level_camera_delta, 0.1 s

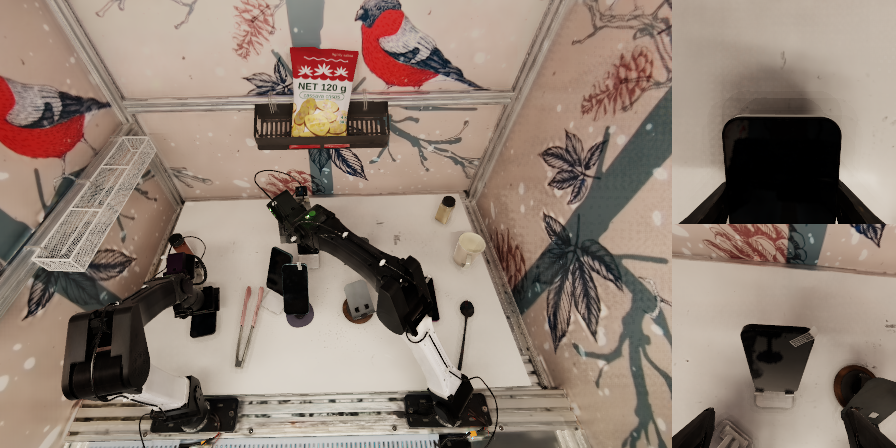R -97 710 559, -4 76 65, 100 -2 8, 91. L -409 871 396, -7 96 26, 98 2 19, 72. Camera 902, -1 78 63, 100 2 0

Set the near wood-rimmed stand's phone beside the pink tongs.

R497498503502501502501 L501507503501501499484
